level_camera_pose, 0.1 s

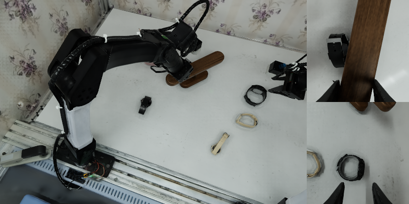R 409 597 411, -42 81 42, 34 -29 90, 44. L 101 627 488, 36 88 30, 65 -1 -76, 53. Camera 714, -1 87 50, 100 1 0
R602649353458581542534471590044 L525657372536588530565499424053

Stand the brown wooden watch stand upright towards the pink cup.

R602649353459581542534471589044 L527651376541583538568500427043
